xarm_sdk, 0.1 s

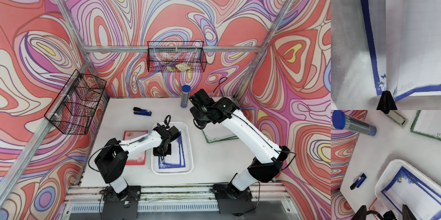R 310 -102 311, 58 6 -82, -70 -48 -53, 45. L 193 83 76, 3 2 -100, -2 -100 -3, 1. Camera -123 64 882, 64 0 -77, -1 -100 0
right.set_servo_cartesian([310.2, -101.7, 310.8, -146.9, -13.3, -64.3])
right.set_gripper_position(423)
left.set_servo_cartesian([192.5, 83.0, 76.1, -178.5, -1.9, -1.1])
left.set_gripper_position(8)

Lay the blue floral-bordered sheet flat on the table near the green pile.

right.set_servo_cartesian([310.6, -101.4, 310.8, -146.9, -13.5, -64.3])
right.set_gripper_position(413)
left.set_servo_cartesian([189.8, 91.1, 123.7, -174.0, -5.6, -11.8])
left.set_gripper_position(0)
